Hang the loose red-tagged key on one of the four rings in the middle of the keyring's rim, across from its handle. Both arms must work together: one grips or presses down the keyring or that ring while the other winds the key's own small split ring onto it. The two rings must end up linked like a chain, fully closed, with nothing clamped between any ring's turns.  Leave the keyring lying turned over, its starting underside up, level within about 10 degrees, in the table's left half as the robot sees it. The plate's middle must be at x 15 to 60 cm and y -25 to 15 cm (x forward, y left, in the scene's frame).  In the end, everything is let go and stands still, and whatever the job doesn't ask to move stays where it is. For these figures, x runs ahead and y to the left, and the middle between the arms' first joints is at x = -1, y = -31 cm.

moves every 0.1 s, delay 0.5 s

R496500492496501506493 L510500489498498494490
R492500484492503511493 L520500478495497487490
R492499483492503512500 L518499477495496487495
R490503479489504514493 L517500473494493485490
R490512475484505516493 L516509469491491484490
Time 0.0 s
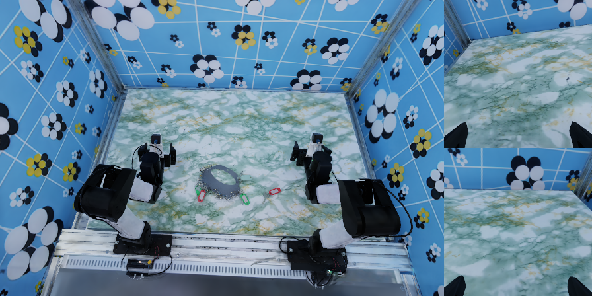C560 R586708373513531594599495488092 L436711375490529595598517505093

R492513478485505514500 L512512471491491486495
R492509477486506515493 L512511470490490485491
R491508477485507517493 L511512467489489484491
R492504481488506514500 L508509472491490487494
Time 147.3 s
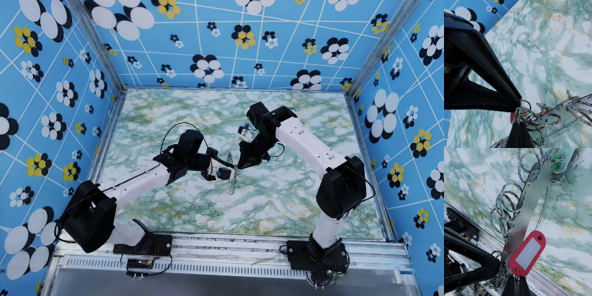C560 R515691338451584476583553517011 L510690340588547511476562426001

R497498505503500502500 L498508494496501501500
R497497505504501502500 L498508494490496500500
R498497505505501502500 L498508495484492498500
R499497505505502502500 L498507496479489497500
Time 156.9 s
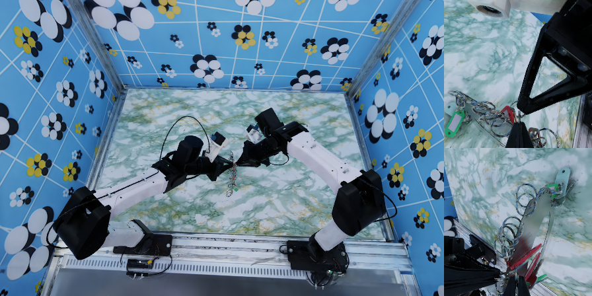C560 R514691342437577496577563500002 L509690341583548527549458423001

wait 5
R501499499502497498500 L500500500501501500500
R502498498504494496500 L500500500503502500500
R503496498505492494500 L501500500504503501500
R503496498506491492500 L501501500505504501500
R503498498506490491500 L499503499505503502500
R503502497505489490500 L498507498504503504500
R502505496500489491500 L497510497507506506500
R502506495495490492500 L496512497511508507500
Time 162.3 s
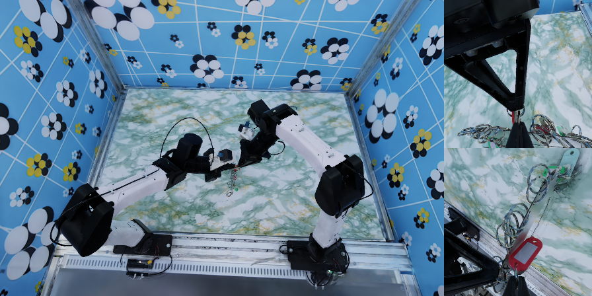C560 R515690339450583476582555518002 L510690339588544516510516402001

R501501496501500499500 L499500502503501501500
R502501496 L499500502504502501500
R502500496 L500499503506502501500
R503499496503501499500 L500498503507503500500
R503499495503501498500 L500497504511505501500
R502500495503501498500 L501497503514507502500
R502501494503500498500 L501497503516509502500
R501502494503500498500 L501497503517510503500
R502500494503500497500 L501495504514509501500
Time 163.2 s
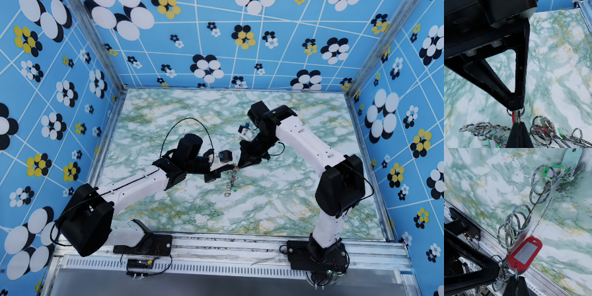C560 R515691339448582476581556517002 L510690338588546515508518402001

R502499495502500497500 L502494504511506500500
R502499495501499497500 L502494504508505499500
R503499495501499497500 L502494504507503499500
R503499495501499497500 L503494504506503499500
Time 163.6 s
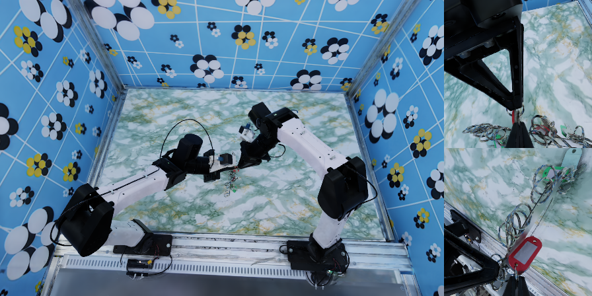C560 R515692339447582478581556516002 L509691338587547515502526404001

R503499495501499497500 L503493504505502498500
R503499495501499497500 L503494504504502498500
R503499495501499497500 L503494503504502498500
R503499495501499497500 L503494503504502498500
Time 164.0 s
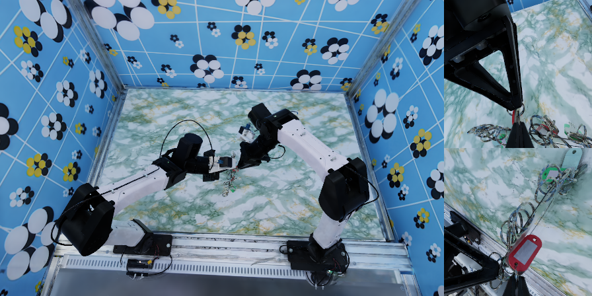C560 R515692339447582479581556516002 L509691338587547514498532405001

R503499495501499497500 L503494503504502498500
R503499495501499497500 L503494503504502498500
R503499495501499497500 L503494503504502498500
R502500495501499497500 L503494503509505499500
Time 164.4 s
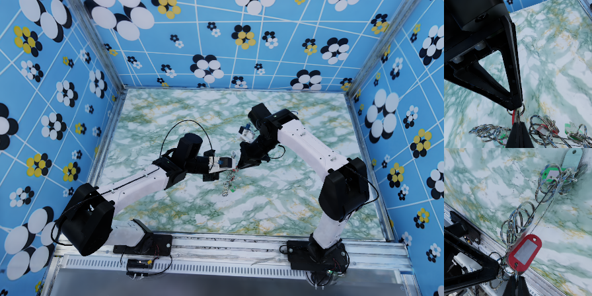C560 R515692339447582479581556516002 L509691338587547514498532405001

R502501495501499497500 L503494503514509501500
R501501495501499497500 L503494503518512502500
R501502495500498497500 L503494502520513502500
R500503495500498497500 L503494501521514502500
R500503494500498497500 L503494501522515502500
R499504495499498497500 L503494501522516503500
R499505495499498497500 L504494501522516503500
R499504496499498497500 L504494500517513501500
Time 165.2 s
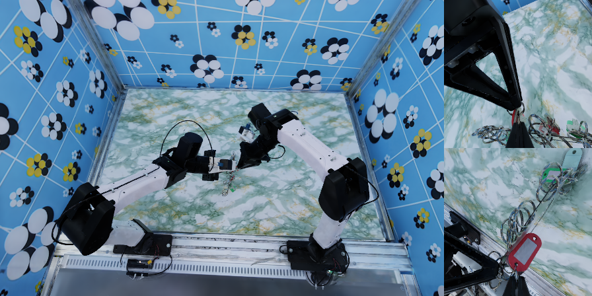C560 R515692339448583479581556516002 L509691338587548513491541409001

R499504496499498497500 L504494500513509499500
R499504496499498497500 L504494500509507498500
R499504496499498497500 L504494500506505498500
R499504496499498497500 L504494501505505498500
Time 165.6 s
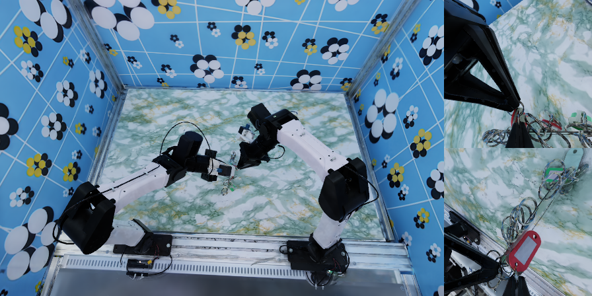C560 R514692339448583479581556517002 L509691339586549511478556420001

R500504496 L504494501505504497500
R500503497 L504493501504504497500
R500503497 L504492501504504497500
R500503497 L504492501504504497500
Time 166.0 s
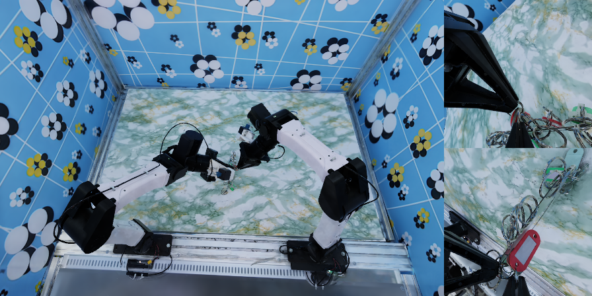C560 R514692338448583479582555517002 L509691338586550510475560424001

R500503496 L504492501500501496500
R500503495500499498500 L504492502496498495500
R501503494 L505492502493496494500
R501503493 L505492502490494493500
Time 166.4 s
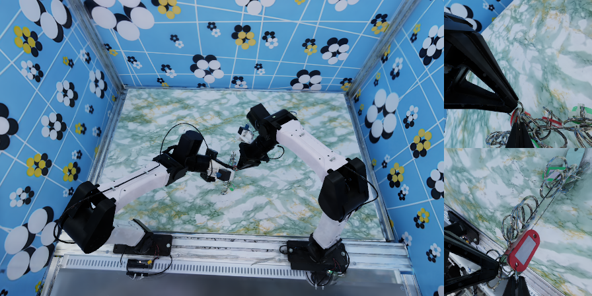C560 R514692338449583479582555517002 L509692338586550510474560424001

R501503493500500499500 L505492502489492492500
R502502492 L505491503489491492500
R502501493 L505490503493494492500
R502499494 L505489504497496493500
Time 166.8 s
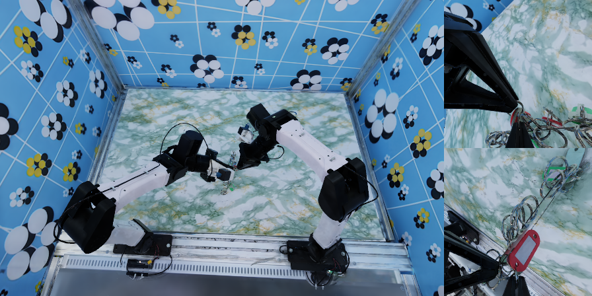C560 R514692338449583479582555517002 L509692338586550510475558422001

R502499495 L505488505501498494500
R502499495 L505488505503499494500
R502499495 L505488505504499494500
R502499495 L505488505504499494500
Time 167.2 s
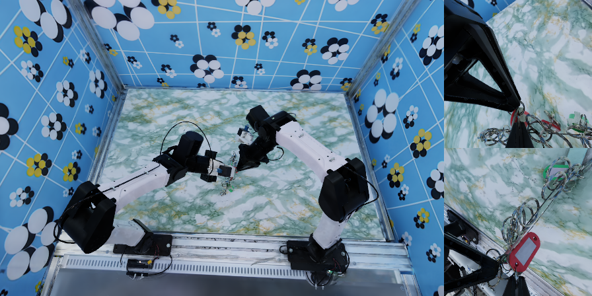C560 R514693337448583479582555517002 L508693338586550510482547414001

R502499495 L505489505504500494500
R502499495 L505488505505500494500
R502498496 L505489505503499494500
R503497497 L505488505502498494500
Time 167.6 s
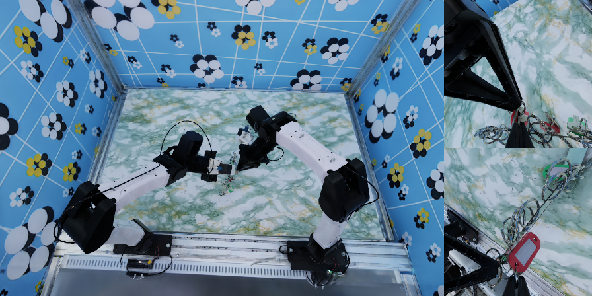C560 R514693337448583479582555517002 L508693338586550510484544412001

R503496498 L505488505500497493500
R503495500 L505489505500496493500
R503494501 L505489505499496493500
R503493502 L505488505499495493500
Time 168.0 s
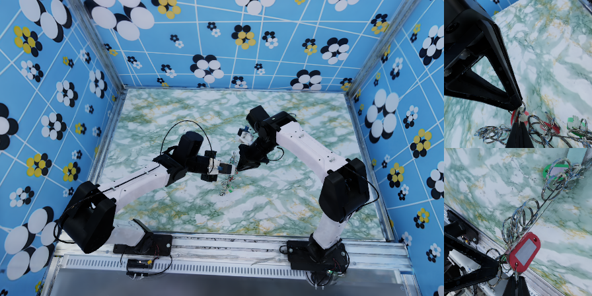C560 R514693337448583479582555517002 L508693338586550510484544411001

R503493502 L504489505495493493500
R503493502 L504490504491490492500
R502494503 L503492503488488492500
R502494503 L502493503486487492500
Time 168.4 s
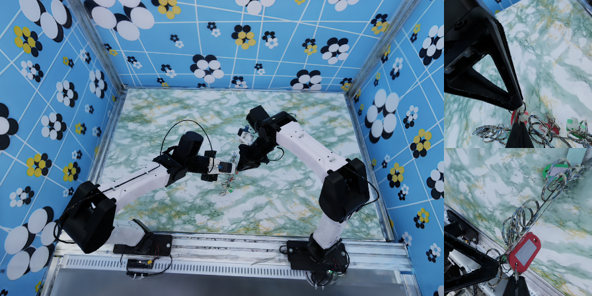C560 R514693337449583479582555517002 L509692338586550510487540409001

R501495504 L502495503485486493500
R501495505 L502496503484486493500
R501496506 L501497503484485493500
R500496507 L501497503484485493500
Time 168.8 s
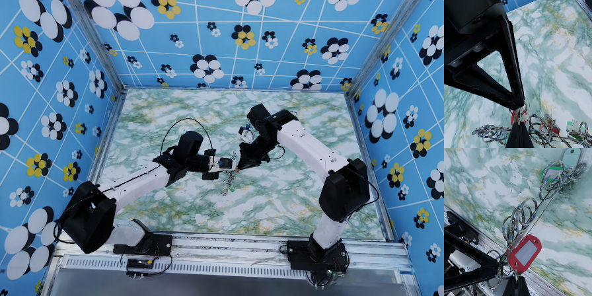C560 R515691338449584480582554517002 L509691339587547512495532406001

R500496507 L501497502489488495500
R499496505 L501497502493492496500
R499496505 L501498501497495497500
R499497504 L501498501499497498500
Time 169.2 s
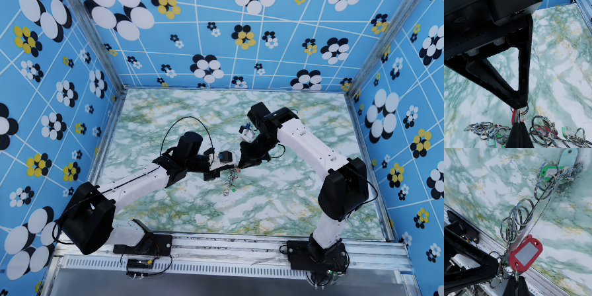C560 R515691338450584479583554516002 L510690339588546514507517402001

R499497504 L501498501501497498500
R499497504 L501498501502498498500
R499497504 L501498501502498499500
R499497505 L501498501502498499500
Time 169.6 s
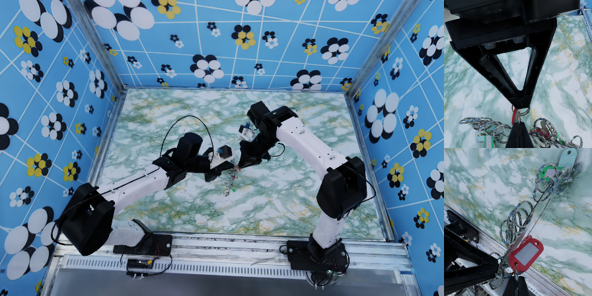C560 R515691339450584478583553516002 L510690339587546516515506401001

R499497505 L501498501502498499500
R500497503 L501498500503499499500
R500498501 L501498500504499499500
R500498499 L501498500505500499500
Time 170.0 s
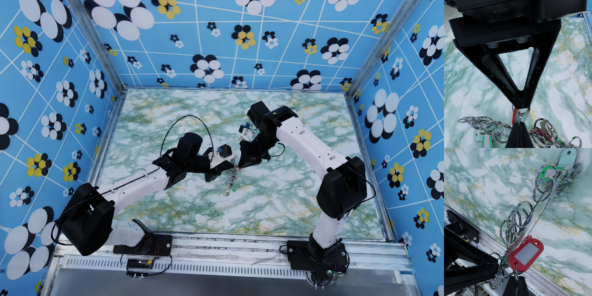C560 R515691339450584478583553516002 L510690339587546516516505401001

R500498498 L501498500506500500500
R501499497 L501498500506501500500
R501499496 L501497500507502500500
R501498494 L501496500509503500500
R502498493 L502495501510504500500
R502499491 L502495501511504500500
R502499489 L502495501512505500500
R502500488 L502495501512505500500
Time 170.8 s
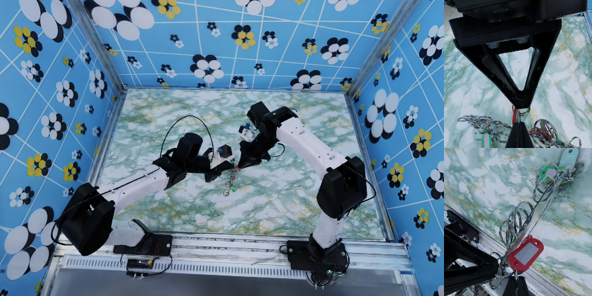C560 R515691339449583478582554516002 L509691339587547516516505401001

R502500486 L502494501512506499500
R502499487 L502494502511505499500
R503499488 L503493502510504498500
R503498489 L503493503509502498500
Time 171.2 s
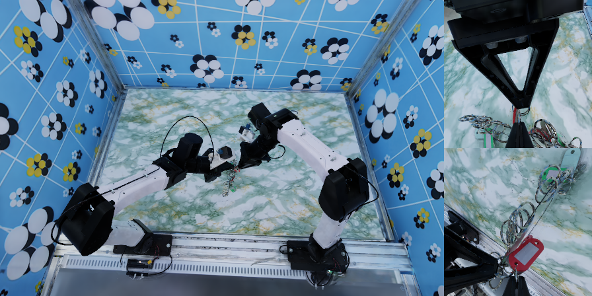C560 R515692338448583480582555517002 L509691339587547516514508401001

R503498489 L502493503508502498500
R502498489 L502493503508502498500
R502498489 L502492503507502497500
R502498489 L502493504507501497500
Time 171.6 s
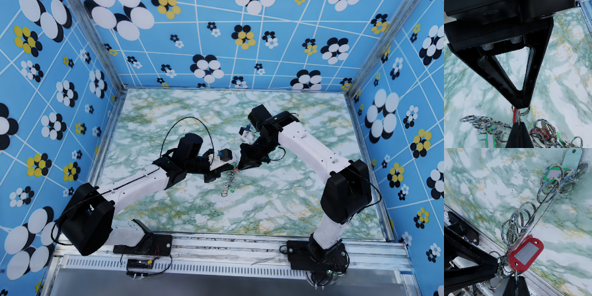C560 R515692338448583481582555517002 L509691338587548515510512401001

R503498489 L502493503507501497500
R503499488 L503492503507502497500
R502499486 L502492503508502498500
R502500484498498498500 L502492504508502498500
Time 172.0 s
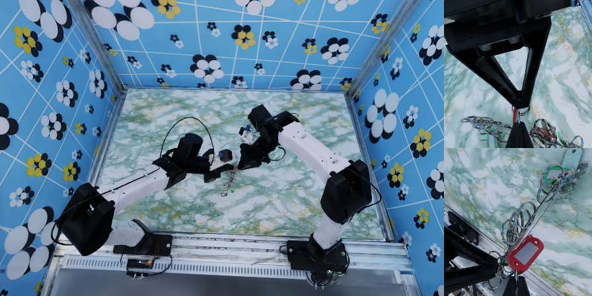C560 R515692338448583481582555517002 L509692338587548515510513401001

R502500483498498498500 L503492504508502498500
R503500482498498498500 L503491505509502497500
R503500481498498498500 L503491505509502497500
R503500480497498498500 L503490506510501497500
R502501480496498498500 L503490507510501497500
R502501480496498498500 L503490508510500497500
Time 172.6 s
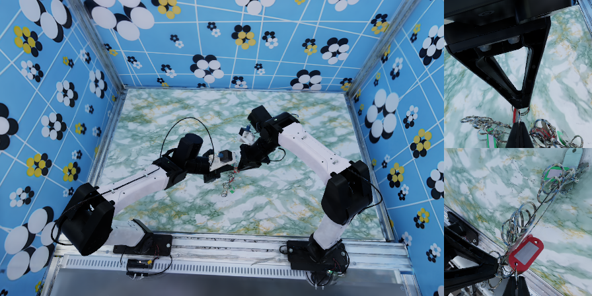C560 R515693337448583481582555517002 L509692338586548514508513401001

R502501481495498497500 L503490508510500497500
R503500481495498497500 L503489509509500497500
R503500482495497498500 L503489509509500497500
R503499482495497498500 L503489509509500496500
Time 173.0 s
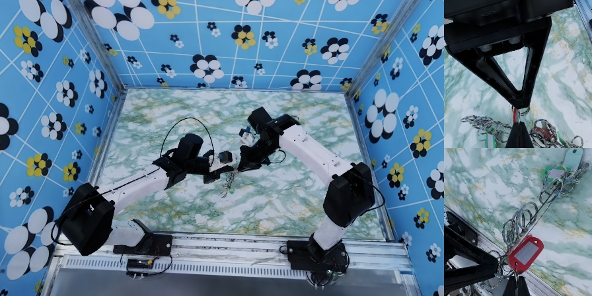C560 R515693336448584483582555518002 L509692337587549512506514401001

R503499482495497498500 L503489509509500496500
R503499482495497498500 L503489509509500496500
R503499482495497498500 L503489509509500496500
R502501481493496497500 L503489509511501497500
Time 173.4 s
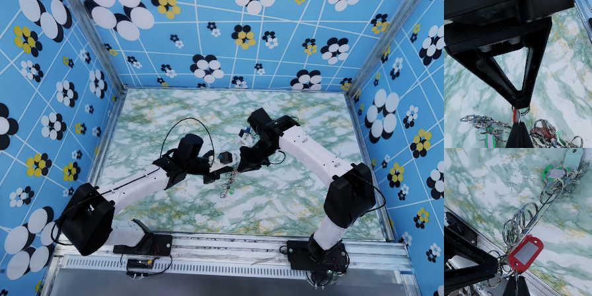C560 R515693336448584483582554518002 L509692337586549512506514401001

R502502480491495497500 L503489509513502497500
R501503479489494496500 L503489509514503498500
R501504478488492496500 L503489509515504498500
R501505478486491496500 L503489509516505498500
R500506477486491496500 L503488509516505498500
R500507477485491496500 L504487509517505497500
R501507476485492496500 L505486510517505497500
R501507476485492496500 L505485511518506496500
R500507476485491496500 L506483511518506496500
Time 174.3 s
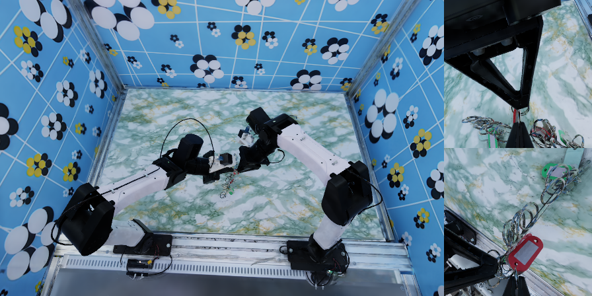C560 R514694336450584478582554519002 L509693337586550512502519402001

R501505476486493497500 L506482512517505495500
R502504476488494497500 L507480512516504494500
R502504477489495497500 L507480513514503494500
R502504477489495497500 L507480513513502494500
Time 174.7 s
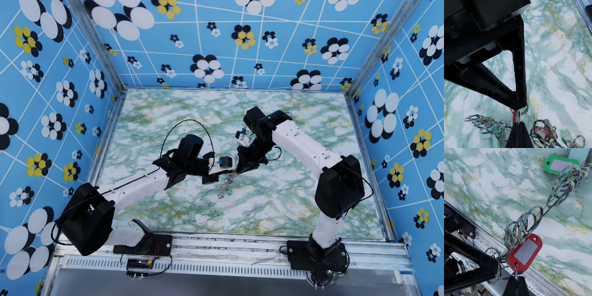C560 R513695335453583471582554519002 L508694336585551510498523403001

R502504478489496497500 L507480513513502493500
R502504478489496497500 L507479514513501493500
R502504479489496497500 L507479514513501493500
R502504479489496497500 L507480514513501493500
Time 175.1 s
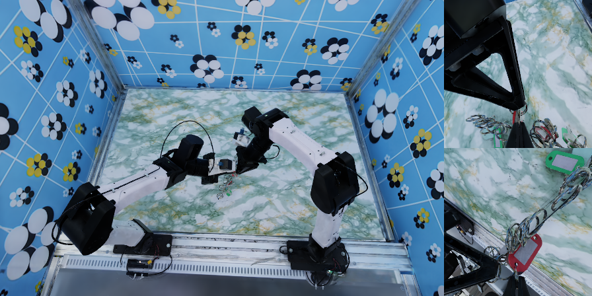C560 R513695335454583468582554520002 L508695336585552509495526404001

R500503478489496497500 L507479514514502494500
R499503478490496497500 L507479514515503494500
R497503478490496497500 L507480514516503494500
R496503479490496497500 L507480514516504494500
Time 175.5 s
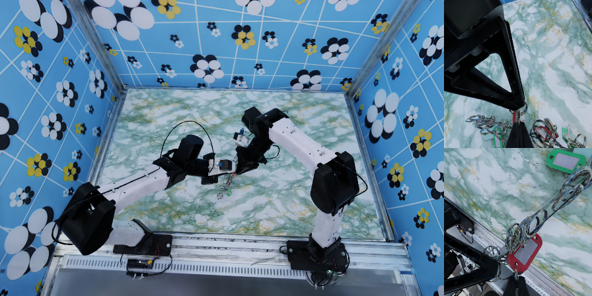C560 R513695335454583468582554520002 L508695335585552509494526404001

R494503479490497497500 L507480514518505495500
R493504479490497497500 L507479514520507495500
R492505480490497498500 L507480513521508496500
R490505481491496498500 L508480513522508496500
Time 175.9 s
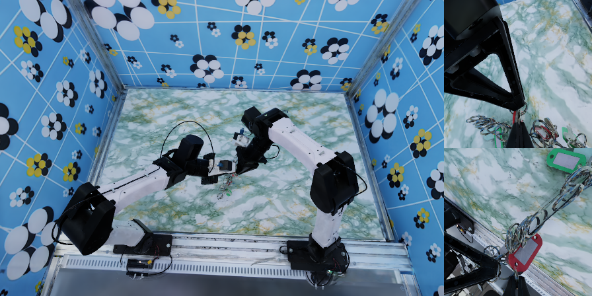C560 R513695335454583467582554520002 L508695335585552509493528404001

R491505481491496498500 L508480514519506495500
R492505481492496498500 L509479514516505495500
R492505482492497499500 L509479514514503494500
R492504482492497499500 L509479514513502494500
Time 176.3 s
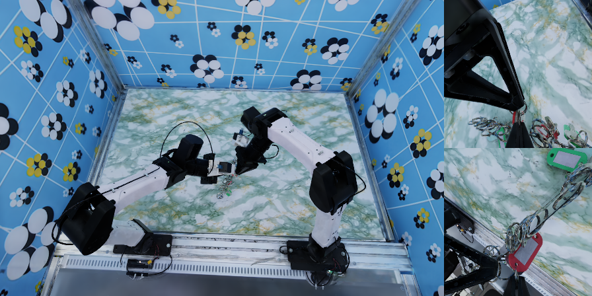C560 R513696334454582466582553519002 L507695335585552508489534406001

R493504482492497499500 L510479514512502494500
R493504483493497499500 L510479514512502494500
R493504483493497499500 L510479514512502494500
R493504483493497499500 L510479514512501493500
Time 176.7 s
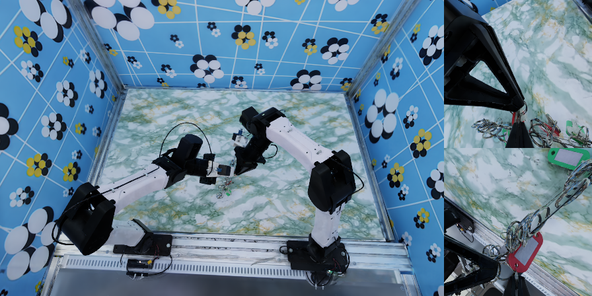C560 R512696334455582465583553519002 L507695335585552508484539409001

R491505483493497499500 L510479514514503494500
R490505484493497499500 L510479513517505495500
R490506485493496500500 L510479513519507495500
R489506485493496500500 L510479513520508495500
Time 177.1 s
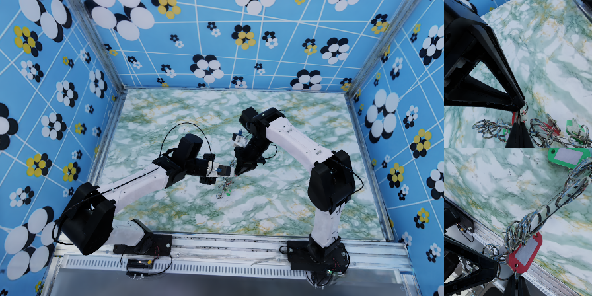C560 R512696334455582465583553519002 L507695335585552508484540410001

R488507486493496500500 L510479513521508495500
R487507487493496500500 L510479513521509496500
R488507486493496500500 L511479512518508495500
R489507486494497500500 L511479512516506494500
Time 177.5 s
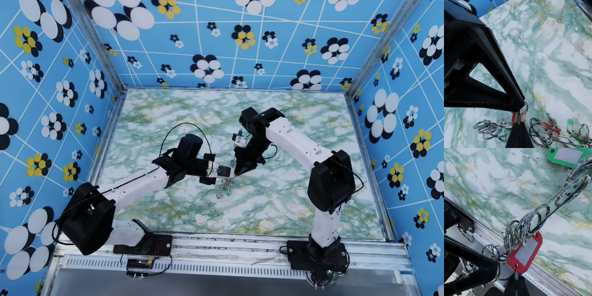C560 R512696334456582465583552518002 L507695335585552507481543412001

R489507485494497500500 L512479511514505493500
R489507485494497501500 L512479511513504493500
R489507485494496501500 L512479511512504493500
R489507485494496501500 L512479511512504493500
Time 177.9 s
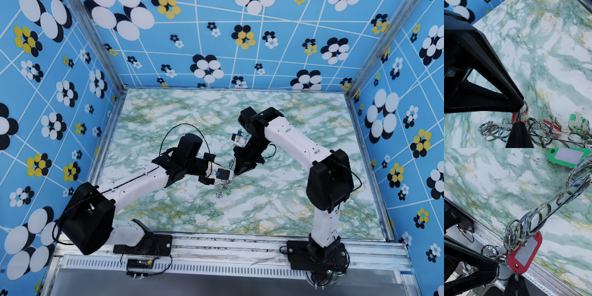C560 R512696334456582464583552518002 L507695336584553507476549416001

R490507485494496501500 L512479511512504493500
R489507485494496501500 L512479511511503493500
R489507486494496501500 L512479511513505493500
R488508487494496501500 L512479511516507494500
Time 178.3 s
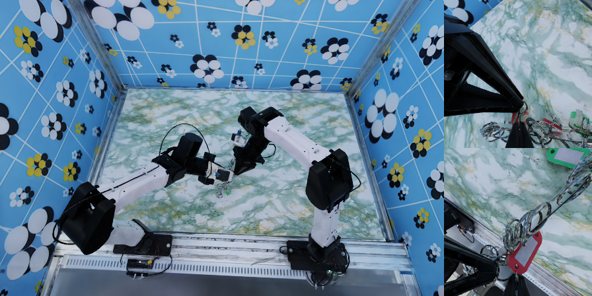C560 R512696334456582464583552518002 L507695336584553507475551417001

R487508487494496501500 L512479511518508494500
R486509488494496501500 L512479511519509495500
R486509489494496501500 L512479510519510495500
R486509489494496501500 L513479510519510495500
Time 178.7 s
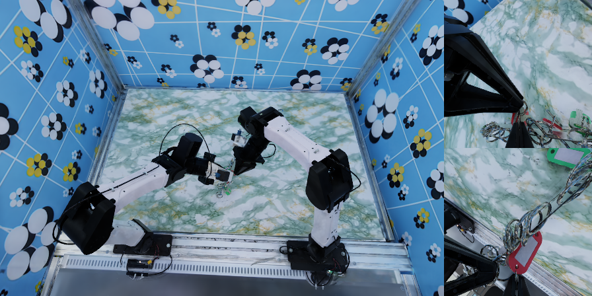C560 R512696334456582464583552518002 L507695336584553507475551418001

R486509489495497501500 L513479509517509494500
R487509489495497501500 L513479509515507493500
R487509490496497501500 L513479509512505492500
R487509490496497502500 L513479509511504492500
